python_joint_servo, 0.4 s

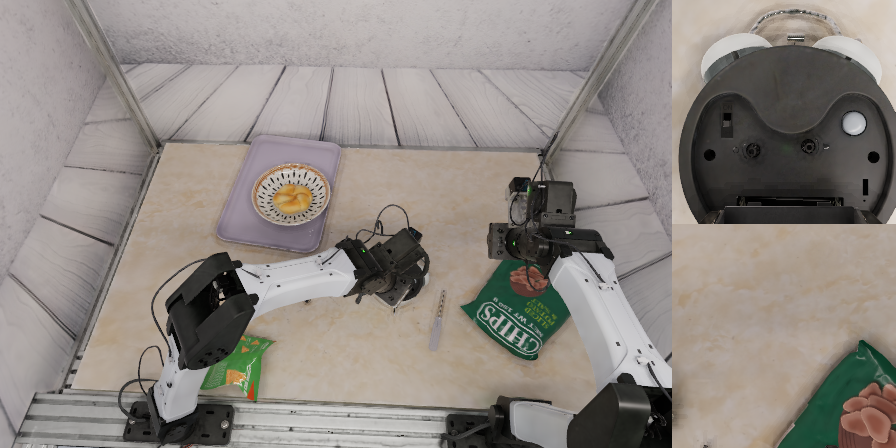R joints -2 75 60 -42 -1 -2, 335 -315 181, 56 -1 -83, 0 -100 1, 45. L joints -58 118 89 -35 -9 -17, 285 -99 83, 37 -29 -88, -63 -78 -1, 55. Camera -96 -1 867, 55 3 -83, 4 -100 0
right.servo_j([-0.033, 1.301, 1.053, -0.736, -0.018, -0.039])
right.gripper.move(0.045)
left.servo_j([-1.014, 2.057, 1.552, -0.610, -0.161, -0.305])
left.gripper.move(0.055)

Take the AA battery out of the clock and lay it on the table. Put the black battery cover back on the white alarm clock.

left.servo_j([-1.015, 2.065, 1.502, -0.564, -0.160, -0.307])
left.gripper.move(0.045)
